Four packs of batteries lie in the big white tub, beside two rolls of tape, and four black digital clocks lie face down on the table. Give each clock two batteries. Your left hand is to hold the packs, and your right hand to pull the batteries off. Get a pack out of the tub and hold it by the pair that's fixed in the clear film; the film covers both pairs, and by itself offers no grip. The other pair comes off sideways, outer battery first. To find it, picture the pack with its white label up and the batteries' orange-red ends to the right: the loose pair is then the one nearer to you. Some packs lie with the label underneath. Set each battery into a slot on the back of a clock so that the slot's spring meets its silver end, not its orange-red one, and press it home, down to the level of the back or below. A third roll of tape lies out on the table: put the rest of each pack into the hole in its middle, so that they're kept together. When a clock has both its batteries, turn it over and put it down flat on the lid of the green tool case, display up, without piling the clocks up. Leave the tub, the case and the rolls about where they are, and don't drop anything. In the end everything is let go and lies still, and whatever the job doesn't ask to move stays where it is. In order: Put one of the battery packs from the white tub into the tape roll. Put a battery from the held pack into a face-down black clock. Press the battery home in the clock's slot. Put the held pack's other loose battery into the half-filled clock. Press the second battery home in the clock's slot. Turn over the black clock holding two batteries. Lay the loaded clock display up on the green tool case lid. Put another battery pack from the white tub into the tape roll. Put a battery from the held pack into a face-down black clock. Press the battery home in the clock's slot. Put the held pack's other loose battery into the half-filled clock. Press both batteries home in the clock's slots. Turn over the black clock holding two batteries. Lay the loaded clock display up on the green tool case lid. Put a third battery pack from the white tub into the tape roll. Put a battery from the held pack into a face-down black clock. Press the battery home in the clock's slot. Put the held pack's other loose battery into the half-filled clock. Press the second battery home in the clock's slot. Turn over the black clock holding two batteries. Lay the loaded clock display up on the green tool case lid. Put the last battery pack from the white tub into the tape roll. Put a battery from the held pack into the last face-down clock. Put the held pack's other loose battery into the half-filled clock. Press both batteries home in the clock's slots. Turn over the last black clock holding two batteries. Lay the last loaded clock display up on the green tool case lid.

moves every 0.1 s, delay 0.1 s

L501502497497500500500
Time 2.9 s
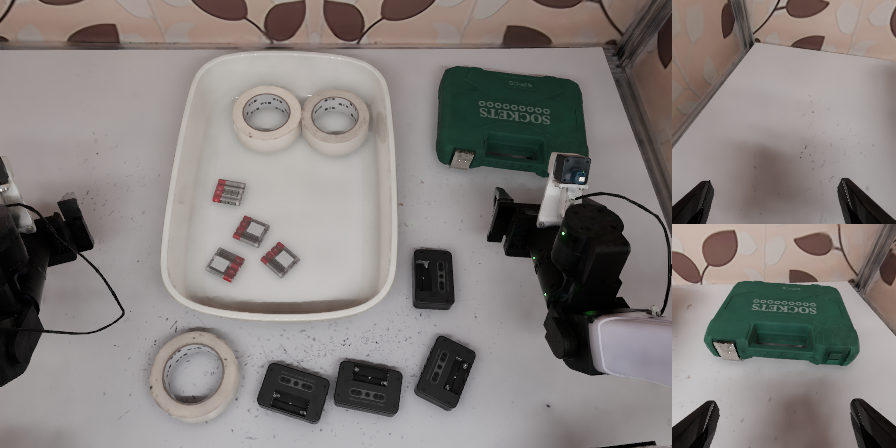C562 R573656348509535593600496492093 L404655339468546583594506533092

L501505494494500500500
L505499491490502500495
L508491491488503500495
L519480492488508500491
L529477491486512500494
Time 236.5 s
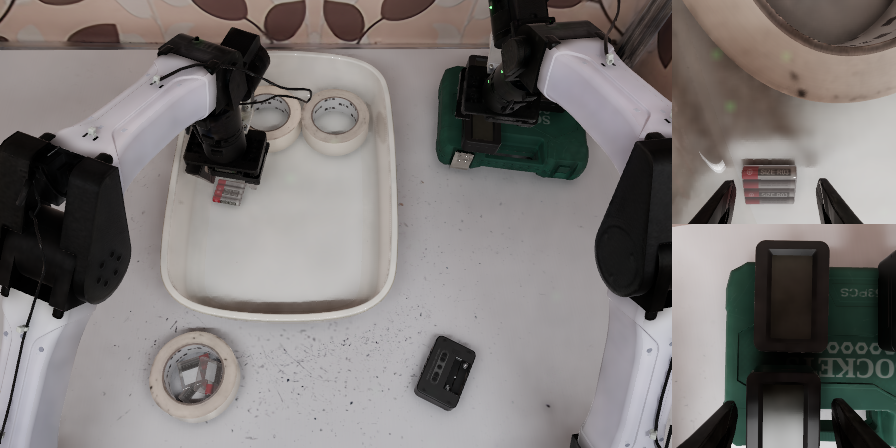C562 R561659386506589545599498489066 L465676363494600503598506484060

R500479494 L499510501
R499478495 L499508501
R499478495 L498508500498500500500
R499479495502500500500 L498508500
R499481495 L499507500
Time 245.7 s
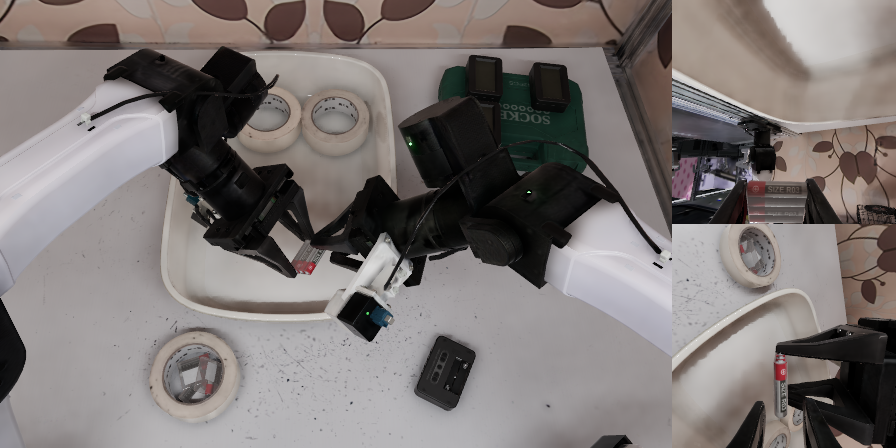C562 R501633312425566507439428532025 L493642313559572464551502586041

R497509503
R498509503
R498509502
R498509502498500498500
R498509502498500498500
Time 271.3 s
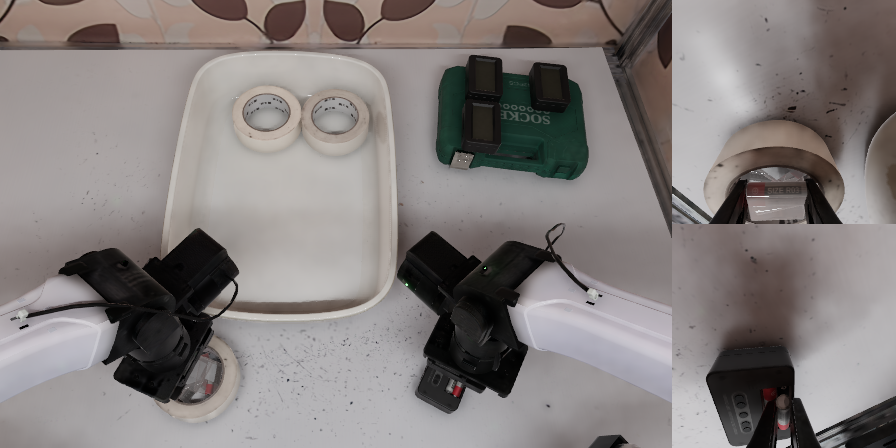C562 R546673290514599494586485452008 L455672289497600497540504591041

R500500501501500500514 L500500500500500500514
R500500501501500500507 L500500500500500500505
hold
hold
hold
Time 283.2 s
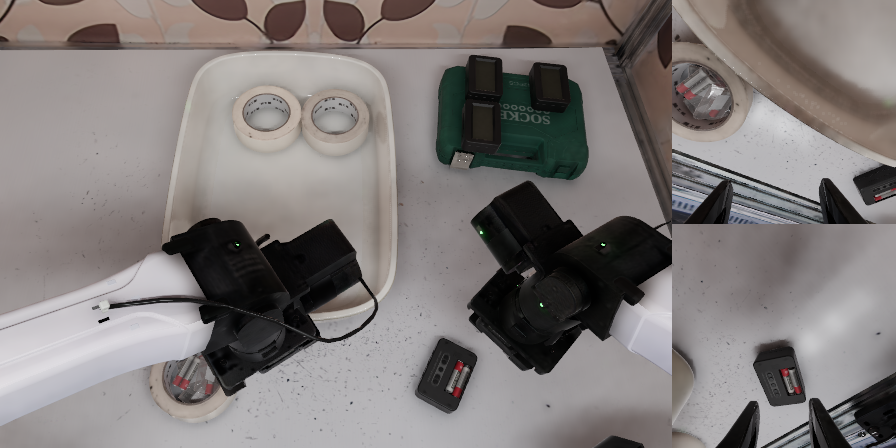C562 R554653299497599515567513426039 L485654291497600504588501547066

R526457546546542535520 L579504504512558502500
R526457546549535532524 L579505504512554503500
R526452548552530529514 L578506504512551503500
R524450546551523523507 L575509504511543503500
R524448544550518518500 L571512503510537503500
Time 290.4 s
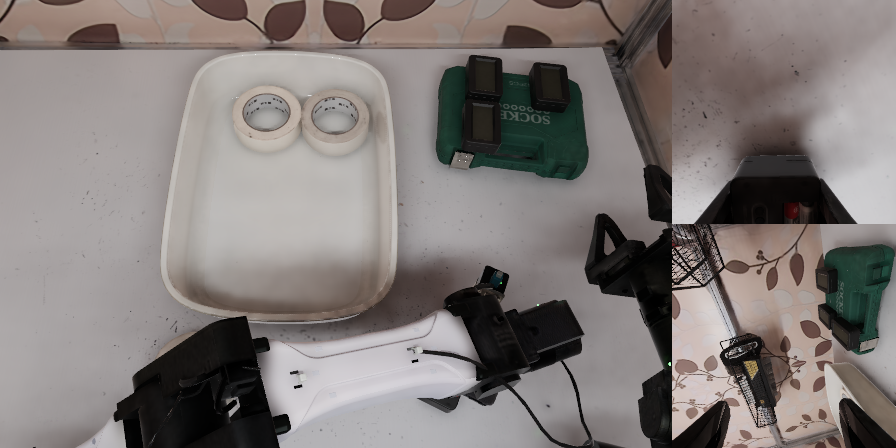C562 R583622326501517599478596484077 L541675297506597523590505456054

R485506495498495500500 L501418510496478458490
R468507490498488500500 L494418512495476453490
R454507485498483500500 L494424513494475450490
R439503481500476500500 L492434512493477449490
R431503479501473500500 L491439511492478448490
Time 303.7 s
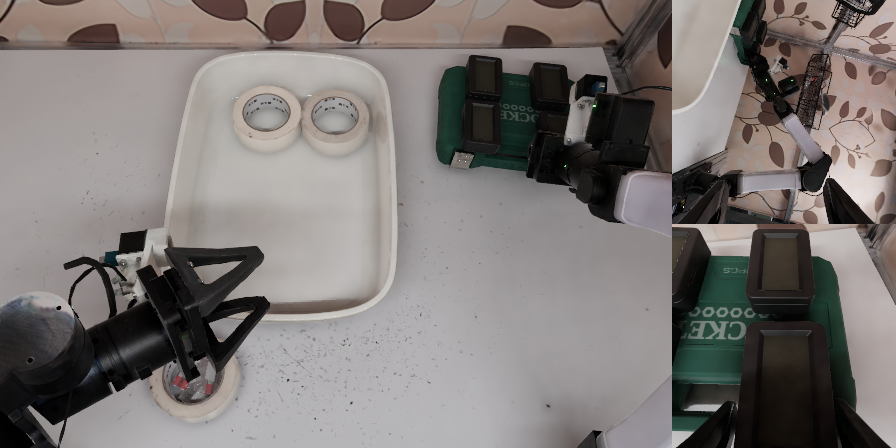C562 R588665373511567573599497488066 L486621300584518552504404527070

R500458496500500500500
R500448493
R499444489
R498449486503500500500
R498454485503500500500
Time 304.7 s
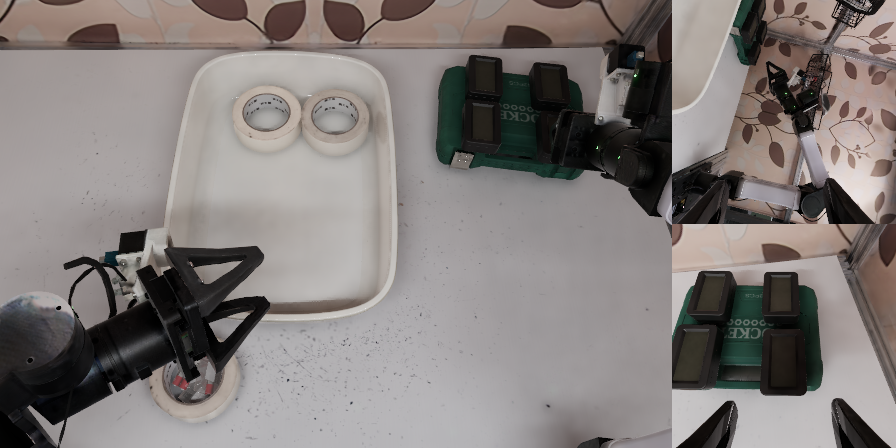C562 R587645366511567573599497488066 L486621300584518552504404527070

R500481504504500499500
R500480504505500499500
R500480504505500499500
R500482504505500499500
R500488503503500500500
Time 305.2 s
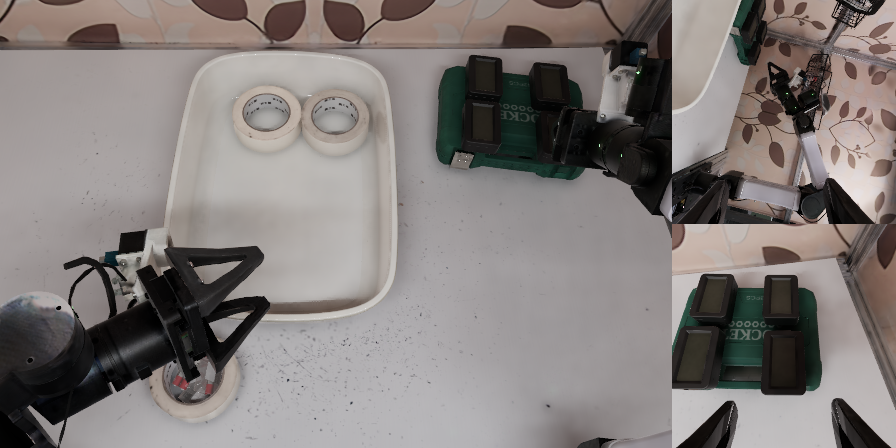C562 R587642366511566574599497488066 L486621300584518552504404527070

R500495502
hold
R500503499
R500503499
R500502499
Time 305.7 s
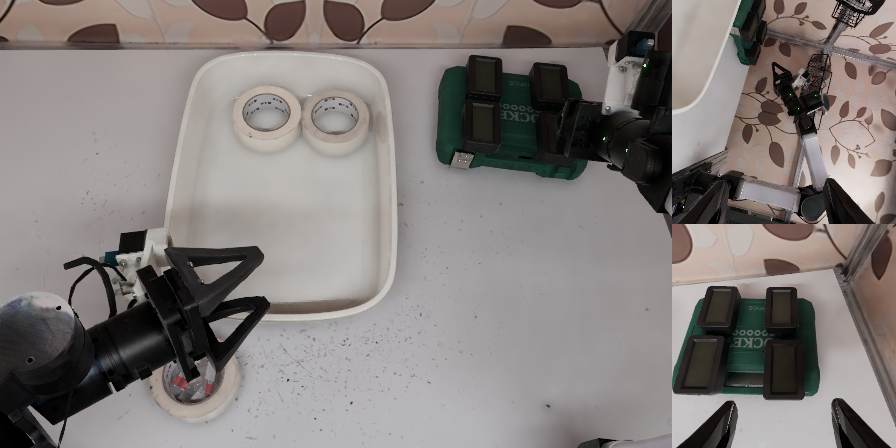C562 R587640367511564576599497488066 L486621300584518552504404527070

R500502499
R500502500
hold
hold
hold
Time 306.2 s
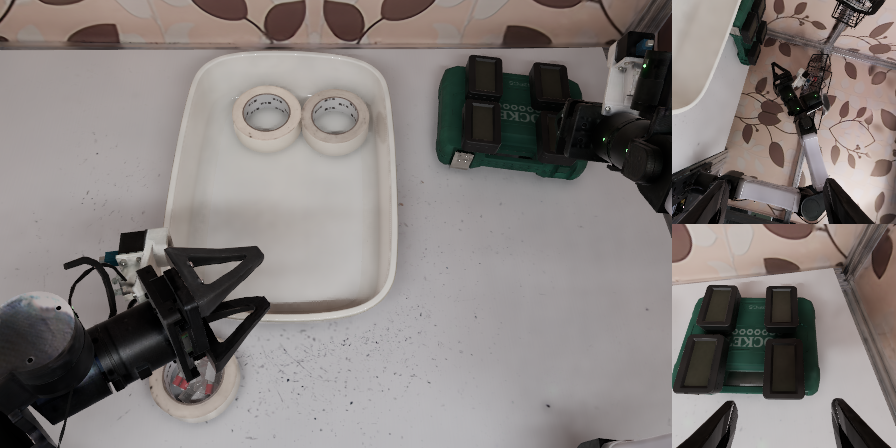C562 R587640366511564576599497488066 L486621300584518552504404527070

hold
hold
hold
hold
hold
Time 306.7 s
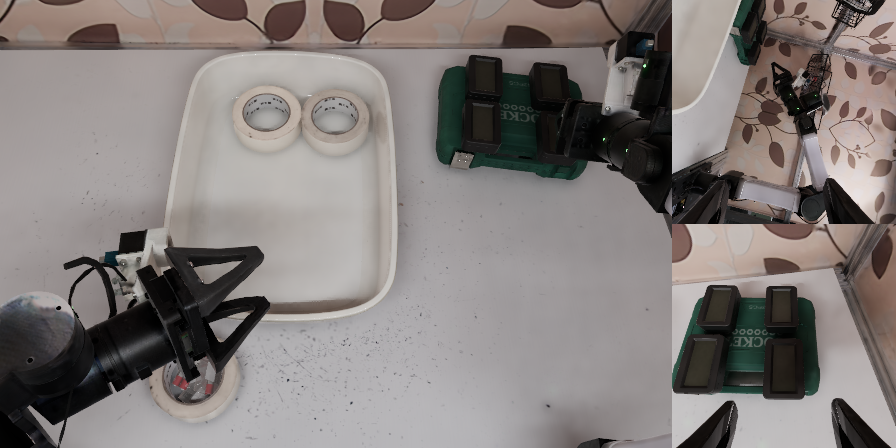C562 R587640366511564576599497488066 L486621300584518552504404527070

done
